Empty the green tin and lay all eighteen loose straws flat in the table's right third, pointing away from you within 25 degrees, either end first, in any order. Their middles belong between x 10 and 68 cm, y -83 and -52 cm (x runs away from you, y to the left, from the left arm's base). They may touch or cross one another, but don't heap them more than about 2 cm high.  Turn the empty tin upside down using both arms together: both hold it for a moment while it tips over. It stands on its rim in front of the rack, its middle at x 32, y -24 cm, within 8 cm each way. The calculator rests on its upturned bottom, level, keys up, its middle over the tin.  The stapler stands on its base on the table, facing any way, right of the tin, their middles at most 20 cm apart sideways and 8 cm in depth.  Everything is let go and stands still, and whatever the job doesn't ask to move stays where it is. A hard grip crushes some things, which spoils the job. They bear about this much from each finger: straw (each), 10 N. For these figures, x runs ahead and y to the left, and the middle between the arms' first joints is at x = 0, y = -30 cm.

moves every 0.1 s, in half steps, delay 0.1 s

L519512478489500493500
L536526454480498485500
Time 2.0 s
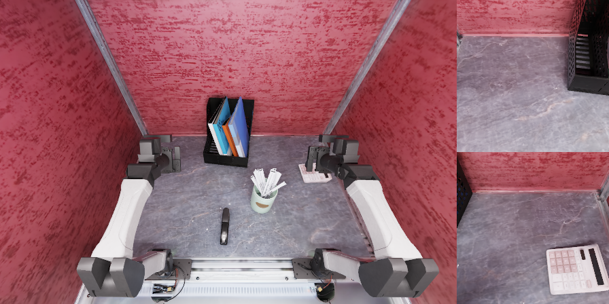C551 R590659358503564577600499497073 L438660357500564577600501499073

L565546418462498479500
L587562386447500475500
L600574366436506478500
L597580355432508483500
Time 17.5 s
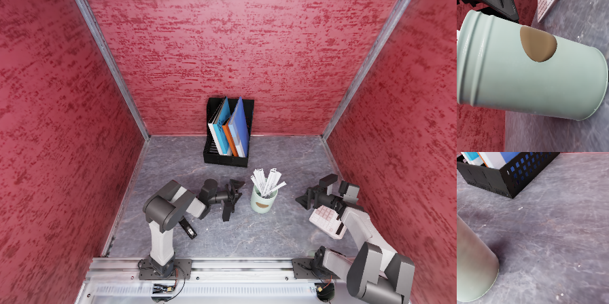C551 R578699339438547563578526557066 L518701353596521520485594469070

R380512479536428517505
R403508484532442514500
R425504488531454512500
R453500492523470507500
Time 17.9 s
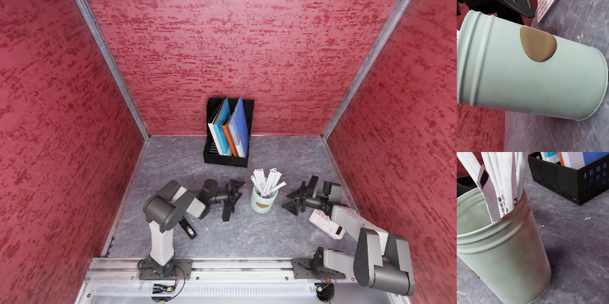C551 R563701336419536546556525579071 L518701353596521520485594469070

R467500494518480504500
R479502493512488504500
R485504490508492503500
R489506489504496502500
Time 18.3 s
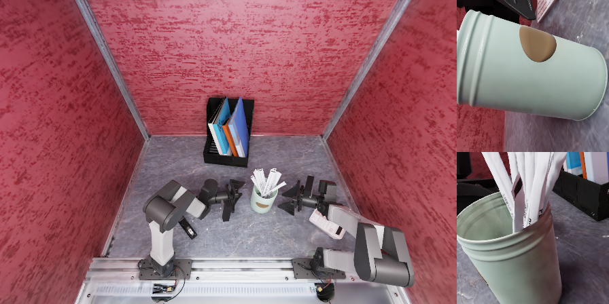C551 R559701336414530541548519586071 L518701353596522520485594469070

R492508487
R492508487
R492508487
R491506489
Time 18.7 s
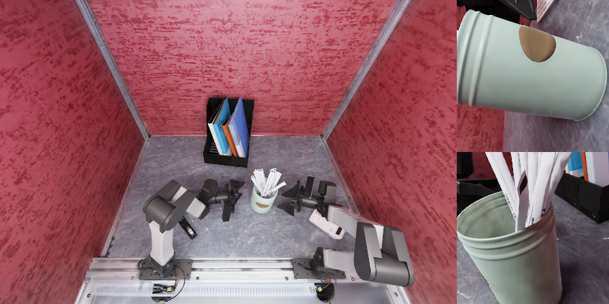C551 R558701336414529541547518587071 L518701353596522520485594469070

R495502493
hold
hold
hold
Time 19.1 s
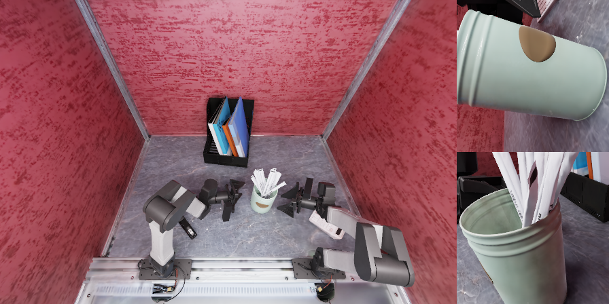C551 R558702335413529540546518587071 L518701353596522520485594469070

R490498503500498500500 L511498493500494500500
R481496506500496502500 L524498485500490502500
R473494509 L533496478500486502500
R472496513499498504500 L533494480500482502500
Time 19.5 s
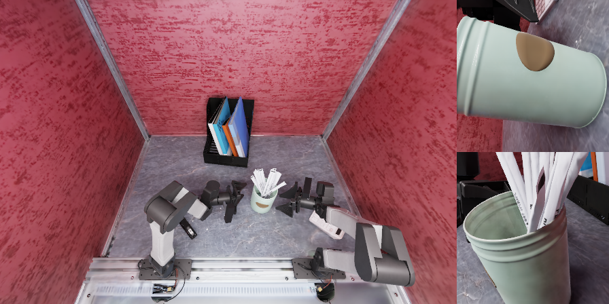C551 R555701335412528538544518588071 L522702351595523520484593468070

R478500511 L517490490502480500500
R486504514498502502500 L506486497502480498500
R486504516 L504484502502484496500
R484506518 L506482503504488497500
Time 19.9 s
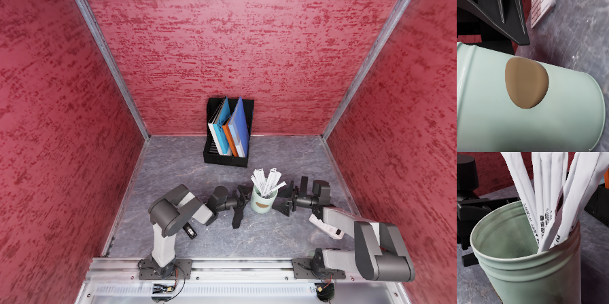C551 R551700335410525535540519590071 L527703347593526524483593466070

R481506520 L512480498505492495500
R481506520498506498500 L519478494505496495500
R486502514500502498500 L529472481505506491500
R489498507502498500500 L536468468505516489500
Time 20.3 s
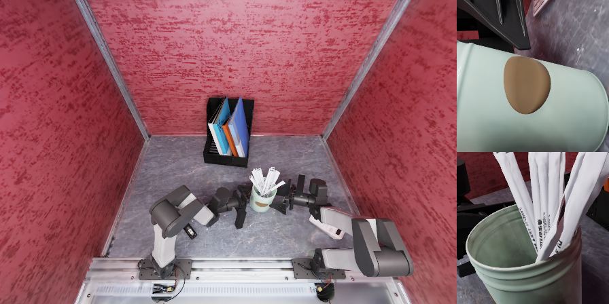C551 R548700338411526537542518589071 L527703349591527531485593466070

R492494501504494501500 L542462455506526485500
R490492499506492503500 L547458446508532483500
R490488499510490503500 L553452436508538481500
R490484497512488504500 L558448427510544481500
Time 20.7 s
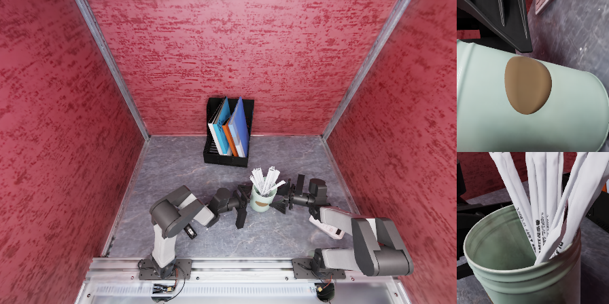C551 R548700338411526537542518589071 L527703348591526531486593465070

R494472497499492508500 L564438427499550480500
R498460498488494513500 L567424432487554478500
R504446501476500517500 L573408437473558476500
R506432503467504520500 L574392441463560475500
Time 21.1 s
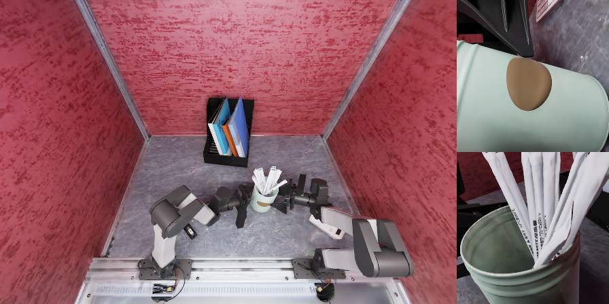C551 R550699338412526539545524586071 L529702348593527524485590458070

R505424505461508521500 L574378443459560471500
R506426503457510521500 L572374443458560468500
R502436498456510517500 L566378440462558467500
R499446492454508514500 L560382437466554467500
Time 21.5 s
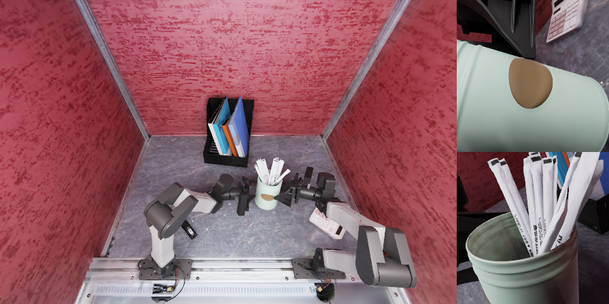C551 R553690341413526543550538578073 L534696351596524513488580441070

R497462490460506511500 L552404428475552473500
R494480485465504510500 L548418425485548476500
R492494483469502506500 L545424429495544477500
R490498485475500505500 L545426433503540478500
